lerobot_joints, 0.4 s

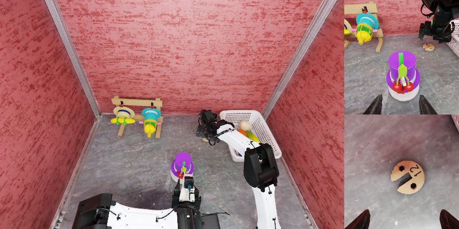R joints 22 127 106 -41 14 37, 513 -138 87, 50 -7 -86, -27 -96 -8, 78. L joints -86 92 64 -47 -73 -73, 181 14 210, 96 -1 -28, -2 -100 -4, 40. Camera -97 72 888, 69 0 -72, 1 -100 2
{"right_j1.pos": 22.2, "right_j2.pos": 127.4, "right_j3.pos": 105.7, "right_j4.pos": -41.2, "right_j5.pos": 14.1, "right_j6.pos": 36.5, "right_grip.pos": 86, "left_j1.pos": -85.9, "left_j2.pos": 91.8, "left_j3.pos": 63.9, "left_j4.pos": -47.5, "left_j5.pos": -73.0, "left_j6.pos": -72.6, "left_grip.pos": 44}

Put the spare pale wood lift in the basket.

{"right_j1.pos": 23.1, "right_j2.pos": 136.1, "right_j3.pos": 120.2, "right_j4.pos": -52.1, "right_j5.pos": 20.6, "right_j6.pos": 44.9, "right_grip.pos": 85, "left_j1.pos": -85.9, "left_j2.pos": 91.8, "left_j3.pos": 63.9, "left_j4.pos": -47.4, "left_j5.pos": -73.0, "left_j6.pos": -72.6, "left_grip.pos": 44}
